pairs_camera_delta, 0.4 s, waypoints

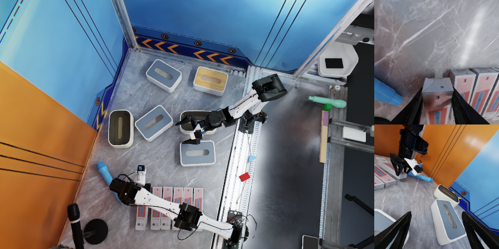R -28 43 1163, -95 32 1, -31 -92 -25, 93. L -214 318 1195, 6 18 98, 100 4 -7, 47. Camera 1299, 0 -29 -96

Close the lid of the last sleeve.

R: position x=+0 y=+0 z=+0 rotation rx=-0.1 ry=+0.0 rz=+0.0 grip=+1 | L: position x=+0 y=+1 z=+4 rotation rx=+0.1 ry=-0.1 rz=-0.6 grip=-11
